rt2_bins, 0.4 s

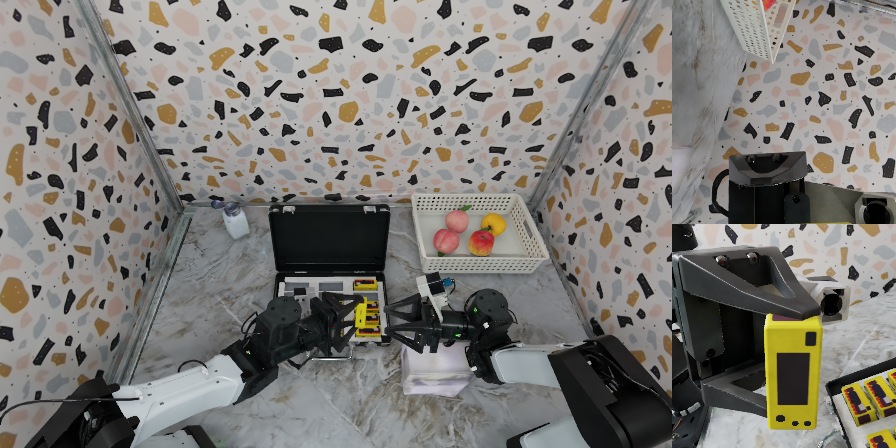R 235 -61 190, 8 100 0, 93 -8 -35, 59. L 249 10 198, 53 -82 -23, 35 -4 94, 60. Camera -126 47 873, 67 0 -74, 1 -100 0

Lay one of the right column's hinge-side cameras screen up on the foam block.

0 134 157 135 131 125 126 92 128 128 128 128 128 128 127
